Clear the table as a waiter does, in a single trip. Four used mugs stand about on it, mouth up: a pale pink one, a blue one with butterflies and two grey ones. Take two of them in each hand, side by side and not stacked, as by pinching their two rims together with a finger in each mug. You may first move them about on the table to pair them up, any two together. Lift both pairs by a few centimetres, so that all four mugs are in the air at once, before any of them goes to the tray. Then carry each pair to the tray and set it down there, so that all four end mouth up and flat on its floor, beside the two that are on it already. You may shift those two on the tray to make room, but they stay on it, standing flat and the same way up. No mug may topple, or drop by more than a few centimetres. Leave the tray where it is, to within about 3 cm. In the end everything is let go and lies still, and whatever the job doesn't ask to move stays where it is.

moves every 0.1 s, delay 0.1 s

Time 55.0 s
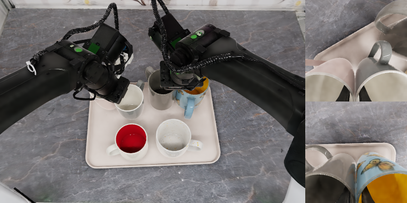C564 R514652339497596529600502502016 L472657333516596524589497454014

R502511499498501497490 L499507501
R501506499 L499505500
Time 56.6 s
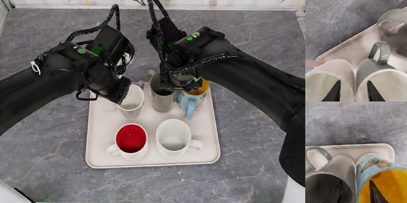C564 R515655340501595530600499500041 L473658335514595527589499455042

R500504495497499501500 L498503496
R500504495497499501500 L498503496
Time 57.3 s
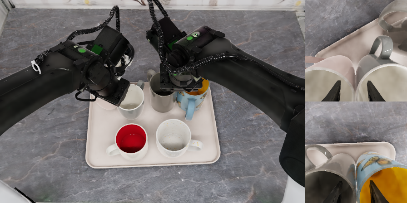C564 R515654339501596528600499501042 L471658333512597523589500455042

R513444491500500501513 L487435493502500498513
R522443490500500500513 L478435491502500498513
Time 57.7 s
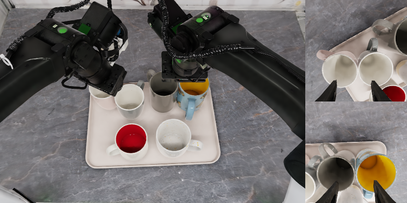C564 R516640338500596529600500501056 L469640333513596526590500456056

R520479492 L484479491
R512487493 L492487492
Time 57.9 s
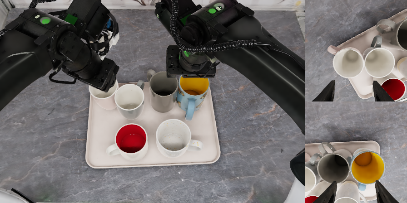C564 R519636337500596529600500500060 L465636333511596526590501457060

R506490495 L497489495
R504490497 L499489497501502497500
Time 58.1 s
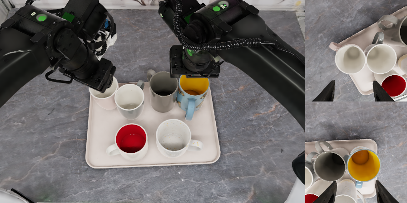C564 R521635336501596527600499500060 L464636332510597524590501456060

R503489498 L500489499502501497500
R503489498 L500488500503501497500
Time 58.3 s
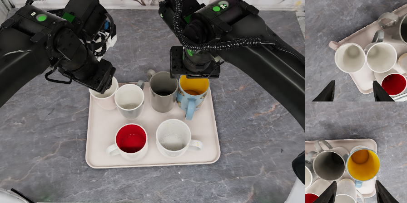C564 R521635336501596527600498501060 L464636331510597523590501456060

R503489499 L500489501503501497500
R503491499 L500490501502500497500
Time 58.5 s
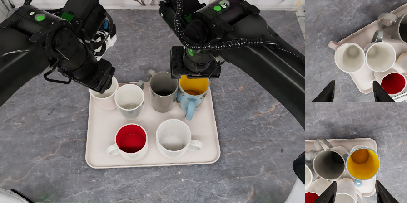C564 R521634336501596527600499502060 L464635331511597523589501455060

R502495500 L500495501
hold
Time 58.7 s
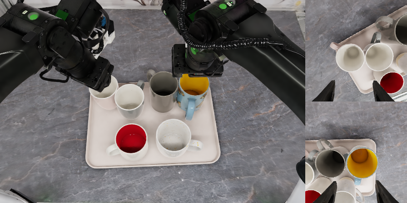C564 R522632335500596528600500502060 L463633331513596525589500455060

R499503500 L500502499
R499503500 L500502499
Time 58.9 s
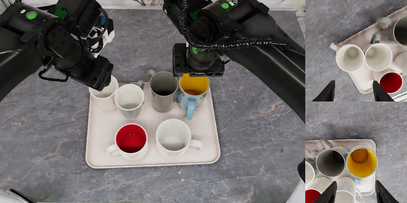C564 R522632335500596528600500502060 L464633331513596525589499455060

R499503501 L500502499
R499503500 L500502499
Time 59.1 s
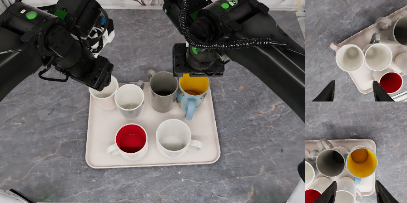C564 R522632335500596528600500502060 L464633331514596525589499455060

R499503500 L500502500
R500503500 L500502500
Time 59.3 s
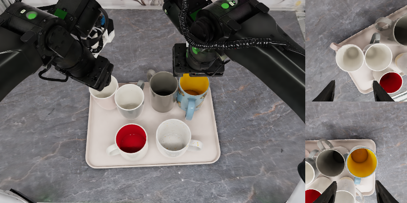C564 R522632335500596528600500502060 L464633331514596525589499455060

R500503501
R499502501
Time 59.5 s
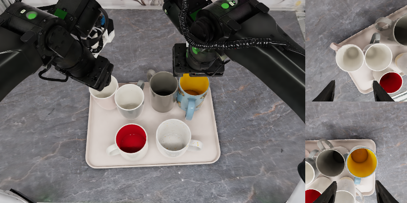C564 R522632335500596528600500502060 L464633331514596525589499455060

R499502501
R500502500
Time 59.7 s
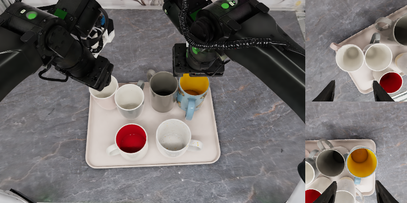C564 R522632335500596528600500502060 L464633331514596525589499455060

R500502500
R500502500
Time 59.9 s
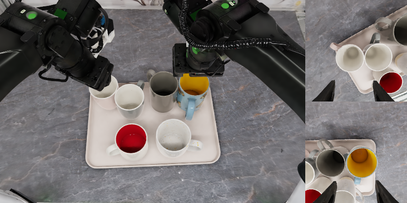C564 R522632335500596528600500502060 L464633331514596525589499455060

R500502500
R500502500
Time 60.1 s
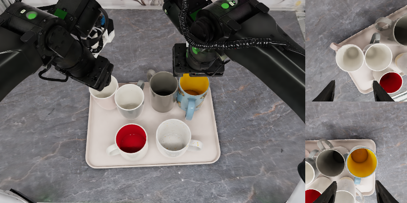C564 R522632335500596528600500502060 L464633331514596525589499455060

R500502500
R500502500
R500502500
R500502500
R500502500
done
